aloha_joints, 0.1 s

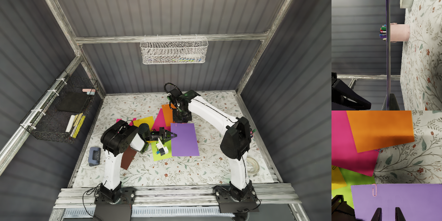R joints 37 119 112 -73 6 37, 358 -50 155, 19 3 -98, 1 -100 -3, 17. L joints -27 124 39 83 63 90, 289 -12 106, -1 -100 -1, -2 1 -100, 0. Camera -79 23 821, 62 2 -79, -1 -100 -3
[-0.470, 2.157, 0.689, 1.451, 1.098, 1.565, 0.00, 0.641, 2.075, 1.958, -1.282, 0.100, 0.640, 0.19]

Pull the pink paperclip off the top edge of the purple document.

[-0.470, 2.157, 0.689, 1.451, 1.098, 1.565, 0.00, 0.668, 2.112, 1.998, -1.305, 0.129, 0.681, 0.18]
